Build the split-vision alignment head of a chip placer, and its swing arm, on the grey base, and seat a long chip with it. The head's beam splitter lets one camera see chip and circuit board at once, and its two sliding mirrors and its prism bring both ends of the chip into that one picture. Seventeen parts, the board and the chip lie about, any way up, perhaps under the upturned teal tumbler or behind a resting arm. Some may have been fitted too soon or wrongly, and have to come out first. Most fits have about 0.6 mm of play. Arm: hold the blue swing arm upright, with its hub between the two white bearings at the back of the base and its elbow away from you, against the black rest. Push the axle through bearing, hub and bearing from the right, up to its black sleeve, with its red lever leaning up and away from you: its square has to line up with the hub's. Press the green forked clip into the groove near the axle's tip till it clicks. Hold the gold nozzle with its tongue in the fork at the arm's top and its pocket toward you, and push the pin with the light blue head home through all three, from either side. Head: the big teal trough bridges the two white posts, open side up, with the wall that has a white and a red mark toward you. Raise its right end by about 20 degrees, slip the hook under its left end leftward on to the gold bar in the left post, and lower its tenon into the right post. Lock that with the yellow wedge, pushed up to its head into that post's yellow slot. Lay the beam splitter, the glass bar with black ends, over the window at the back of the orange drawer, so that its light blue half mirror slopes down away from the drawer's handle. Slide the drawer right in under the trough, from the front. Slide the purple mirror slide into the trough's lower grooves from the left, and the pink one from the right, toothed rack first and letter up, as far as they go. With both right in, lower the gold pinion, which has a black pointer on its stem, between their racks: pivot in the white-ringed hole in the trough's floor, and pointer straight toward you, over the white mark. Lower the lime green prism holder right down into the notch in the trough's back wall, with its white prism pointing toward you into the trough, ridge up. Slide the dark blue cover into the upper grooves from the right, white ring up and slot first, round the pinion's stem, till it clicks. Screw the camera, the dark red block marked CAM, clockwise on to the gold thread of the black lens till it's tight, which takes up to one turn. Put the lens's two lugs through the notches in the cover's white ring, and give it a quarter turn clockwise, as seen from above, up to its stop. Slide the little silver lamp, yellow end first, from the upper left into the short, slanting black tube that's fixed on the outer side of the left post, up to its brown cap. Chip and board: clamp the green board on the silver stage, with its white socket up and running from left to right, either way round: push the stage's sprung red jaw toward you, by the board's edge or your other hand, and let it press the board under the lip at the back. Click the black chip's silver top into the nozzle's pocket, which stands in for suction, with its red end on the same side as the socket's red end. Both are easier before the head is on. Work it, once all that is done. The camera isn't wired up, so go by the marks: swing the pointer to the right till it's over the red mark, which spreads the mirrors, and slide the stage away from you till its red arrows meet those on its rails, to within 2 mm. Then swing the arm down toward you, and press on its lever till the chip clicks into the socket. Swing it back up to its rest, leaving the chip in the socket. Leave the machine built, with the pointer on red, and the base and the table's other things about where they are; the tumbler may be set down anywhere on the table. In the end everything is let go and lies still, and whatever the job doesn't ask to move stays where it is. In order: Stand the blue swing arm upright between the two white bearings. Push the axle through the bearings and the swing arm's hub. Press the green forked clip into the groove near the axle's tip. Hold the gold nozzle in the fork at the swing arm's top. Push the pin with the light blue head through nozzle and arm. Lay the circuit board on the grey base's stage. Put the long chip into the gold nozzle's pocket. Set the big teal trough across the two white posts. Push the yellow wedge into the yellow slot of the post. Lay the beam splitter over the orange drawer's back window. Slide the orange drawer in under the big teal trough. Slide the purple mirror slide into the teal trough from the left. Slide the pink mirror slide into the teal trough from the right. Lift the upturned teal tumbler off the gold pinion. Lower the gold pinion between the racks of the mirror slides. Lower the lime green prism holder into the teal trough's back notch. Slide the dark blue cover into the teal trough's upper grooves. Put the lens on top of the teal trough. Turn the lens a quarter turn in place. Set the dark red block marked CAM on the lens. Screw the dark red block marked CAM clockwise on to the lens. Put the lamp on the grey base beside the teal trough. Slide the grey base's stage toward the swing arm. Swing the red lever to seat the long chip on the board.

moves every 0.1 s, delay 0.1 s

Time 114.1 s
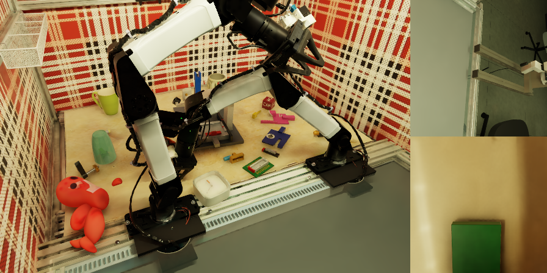C535 R478661419475596491468501595023 L561560397584552483531429437039

R521458520498498512490
R523451522497497516490
R510446522496496523490 L487497507498496501500
R505447520495495526490 L474495514495491503500
R508452518495494525490 L462492518493488504500
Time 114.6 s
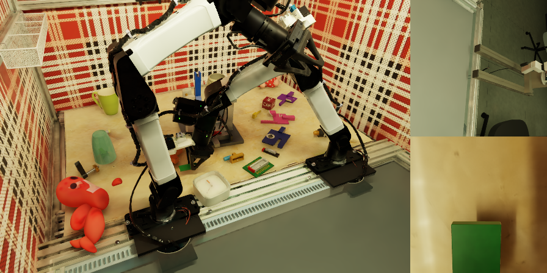C535 R492652426468594490468499595023 L560561400583553485534429438039

R510453519495494526490 L456494519492487504494
R510452519495493527490 L455498517491488504494
R510453518496493526490 L460505514490489505500
R510452518496493526490 L466515516489490506500
R511452517496492526490 L471522518488490506500
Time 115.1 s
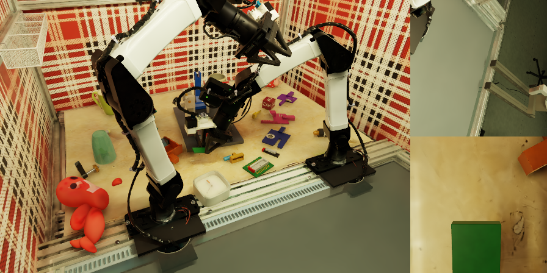C535 R501643434452587485466497594023 L546559410583555496547426451034

R514455517497492525490 L473526519489491506500
R515454517497492526490 L476530519489491506493
R517454516497492526490 L478530519490491506493
R517455515497492525490 L480529518490491505500
R518455515498491525490 L480529520491491505500
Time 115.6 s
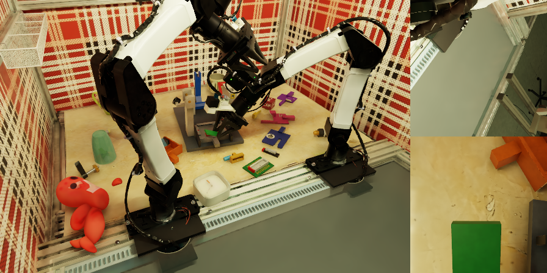C535 R512632444434572480464493593023 L535570422578562504561426471027

R520455515498491525490 L480529521491490504500
R521457514498491525490 L481529521491490504500
R523457513499490525490 L481530522491490504494
R523457512499490525490 L482529525491490504494
R524459511499490524490 L483530526491490504500
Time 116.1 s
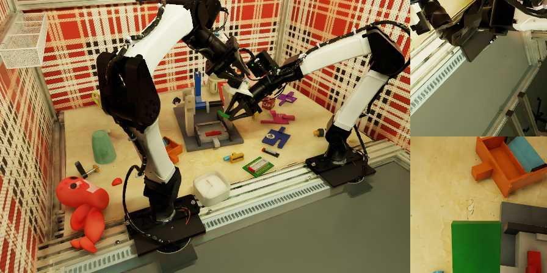C535 R522621453421556476464489593023 L526581432573568510569428490022

R516467503500490519490 L483532528491490504500
R508475495502491514490 L483533528491489505500
R502483491502492510490 L483530527492489505500
R501486492502494509490 L487523520494492504500
R501487494503495508490 L487520516494493504500
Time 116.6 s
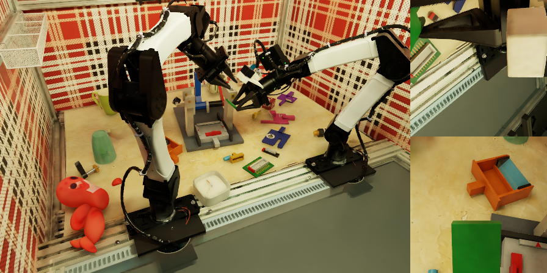C535 R526616456416547472462487592023 L521590441568572513572431504022

R501487495503496508490 L487518514494493503500
R501488496503497506490 L487519514493493503500
R500491498502498505490 L488518512493493503500
R500496500 L490517510494494503500
L491515507494495503500
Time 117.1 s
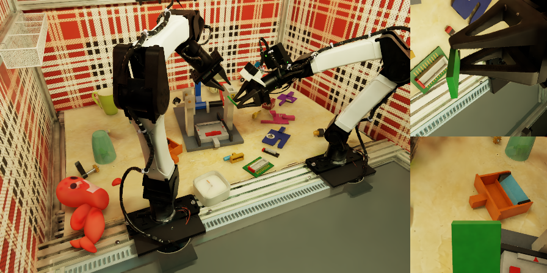C535 R526612454414542469459482590023 L517594447565574515573433512022

L492514507494495503500
L492515507494496503500
R500502500 L492514507494495503500
R500502500 L492512506495496502500
L494510503496497502500
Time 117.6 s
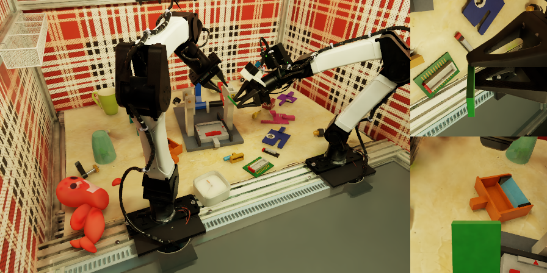C535 R526612454414541469459482589023 L515597449563576516574435517022

L495509502496497501500
L497508501496498501500
L497509500496498501500
L497509500496498501500
L497509500495498501500
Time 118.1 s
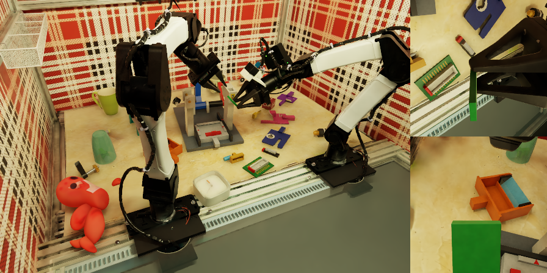C535 R526612454414541469459482589023 L514597450563576516574435518022

L497507500496498501500
L498505499497499501500
L499503498
L499502497
L499501497
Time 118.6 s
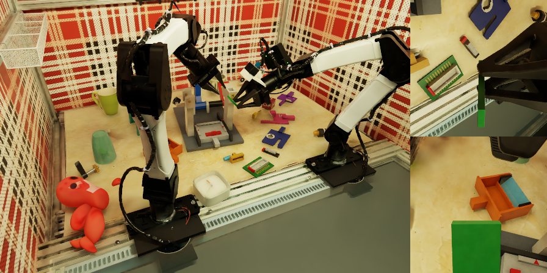C535 R526612454414541469459482589023 L514599451562577515574436520022

L500501498
hold
hold
hold
L506503500
L512506500501501499500
